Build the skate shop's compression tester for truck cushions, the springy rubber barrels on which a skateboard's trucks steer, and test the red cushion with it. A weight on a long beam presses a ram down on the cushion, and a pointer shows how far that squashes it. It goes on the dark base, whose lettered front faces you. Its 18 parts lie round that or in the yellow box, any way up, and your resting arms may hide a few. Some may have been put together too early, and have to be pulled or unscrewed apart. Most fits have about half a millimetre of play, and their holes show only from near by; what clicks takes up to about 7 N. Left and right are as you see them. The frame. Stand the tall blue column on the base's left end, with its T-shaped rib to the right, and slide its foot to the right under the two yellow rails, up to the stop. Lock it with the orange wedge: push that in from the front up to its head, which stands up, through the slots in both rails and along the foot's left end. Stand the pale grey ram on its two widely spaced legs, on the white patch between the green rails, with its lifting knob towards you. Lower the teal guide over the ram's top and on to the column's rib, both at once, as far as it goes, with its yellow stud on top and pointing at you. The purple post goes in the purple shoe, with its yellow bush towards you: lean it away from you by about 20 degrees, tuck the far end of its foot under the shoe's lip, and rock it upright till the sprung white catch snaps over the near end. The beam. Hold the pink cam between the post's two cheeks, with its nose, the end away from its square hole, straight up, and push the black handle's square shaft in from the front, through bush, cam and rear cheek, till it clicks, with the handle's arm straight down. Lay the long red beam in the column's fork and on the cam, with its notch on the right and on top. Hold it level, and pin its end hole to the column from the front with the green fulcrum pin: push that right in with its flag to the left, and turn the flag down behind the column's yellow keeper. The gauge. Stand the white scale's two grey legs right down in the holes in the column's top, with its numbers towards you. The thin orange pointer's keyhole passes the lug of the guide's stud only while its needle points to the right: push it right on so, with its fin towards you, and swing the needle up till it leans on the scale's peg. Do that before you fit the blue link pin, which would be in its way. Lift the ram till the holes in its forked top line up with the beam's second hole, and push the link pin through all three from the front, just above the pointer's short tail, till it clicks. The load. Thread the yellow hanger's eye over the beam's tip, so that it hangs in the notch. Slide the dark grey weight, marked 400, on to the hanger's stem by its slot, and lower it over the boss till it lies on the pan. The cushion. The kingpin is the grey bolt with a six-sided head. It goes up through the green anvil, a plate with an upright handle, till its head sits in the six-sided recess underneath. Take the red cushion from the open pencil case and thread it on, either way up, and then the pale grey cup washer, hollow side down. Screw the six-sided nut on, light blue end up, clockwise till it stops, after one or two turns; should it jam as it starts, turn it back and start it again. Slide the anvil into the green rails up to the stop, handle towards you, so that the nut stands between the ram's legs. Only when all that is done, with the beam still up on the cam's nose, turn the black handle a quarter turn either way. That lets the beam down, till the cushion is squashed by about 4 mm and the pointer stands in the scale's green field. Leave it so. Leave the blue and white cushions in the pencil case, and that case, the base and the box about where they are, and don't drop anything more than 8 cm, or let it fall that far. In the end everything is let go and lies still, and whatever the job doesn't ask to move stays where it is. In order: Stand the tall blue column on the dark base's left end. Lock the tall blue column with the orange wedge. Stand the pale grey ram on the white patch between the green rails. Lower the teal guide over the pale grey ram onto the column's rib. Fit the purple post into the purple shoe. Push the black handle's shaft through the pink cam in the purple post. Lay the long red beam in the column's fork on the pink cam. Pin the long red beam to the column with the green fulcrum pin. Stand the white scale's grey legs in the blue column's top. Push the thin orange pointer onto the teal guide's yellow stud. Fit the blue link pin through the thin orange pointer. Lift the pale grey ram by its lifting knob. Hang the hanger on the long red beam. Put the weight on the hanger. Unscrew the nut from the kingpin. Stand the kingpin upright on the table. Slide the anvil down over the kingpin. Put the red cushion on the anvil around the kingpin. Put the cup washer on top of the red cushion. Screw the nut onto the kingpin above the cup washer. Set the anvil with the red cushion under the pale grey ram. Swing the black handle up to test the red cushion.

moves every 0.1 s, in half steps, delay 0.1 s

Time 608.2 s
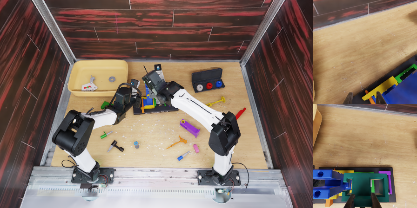C562 R501698380497572569600498506019 L474722388539547579590502456028

R483518508504496504490
R483518508504498504490
R483516508504498504490
R486512508
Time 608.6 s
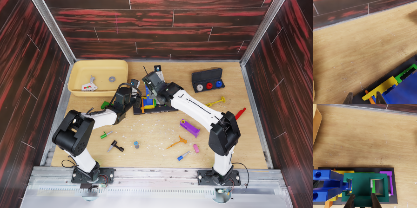C562 R501700380497572570600498506019 L474722388539547579590502456028

R488508508
R488504508
R490504507
R490504507
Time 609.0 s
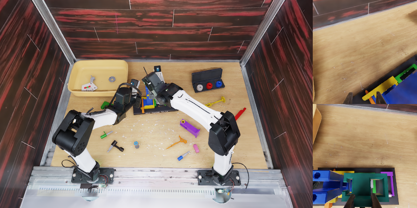C562 R500701380497572570600498506019 L474722388539547579590502456028

R490504504
R491504502
R493502501
R496500498
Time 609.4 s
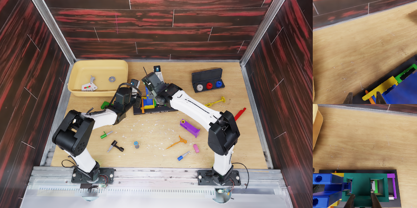C562 R500701381496571571600500506019 L474722388539547579590502456028

hold
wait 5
R496504498
R493506498
R493510498499498499490
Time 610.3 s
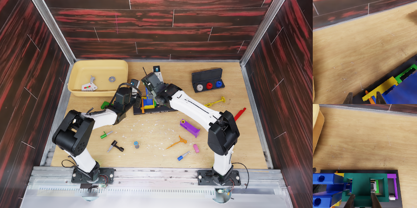C562 R499701381495570571600500507019 L474722388539547579590502456028

R494514500
R499512501
R499508501
R497502503
